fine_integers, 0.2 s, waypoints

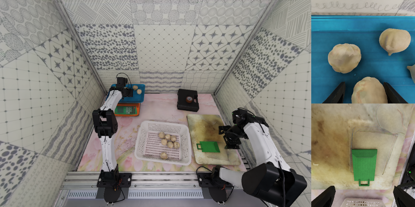R 189 -371 144, 0 0 -100, -100 1 0, 90. L 609 297 140, 65 -2 -76, -2 -100 1, 60. Camera -46 60 799, 63 0 -77, 0 -100 0
18937,-37086,14450,22042,-22349,-45,8963,60867,29708,14046,29310,-214,10929,6048

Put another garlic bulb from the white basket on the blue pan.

18946,-37092,14464,22046,-22347,-30,9048,59053,29698,16457,29571,-111,10268,6124
